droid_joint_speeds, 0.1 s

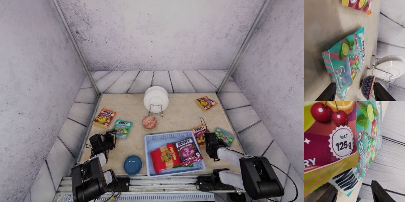R joints 5 71 15 -8 50 -35, 210 -416 33, 34 -74 -58, 29 -50 82, 49. L joints 24 71 10 26 34 -68, 293 331 58, 84 -25 -48, 45 -15 88, 55. Camera -125 68 900, 66 0 -75, -1 -100 -1

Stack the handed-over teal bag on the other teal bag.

[0.06, -0.18, 0.11, -0.37, 0.04, 0.13, 0.94, -0.12, -0.71, 0.74, -1.56, 0.12, 0.22, 0.35]
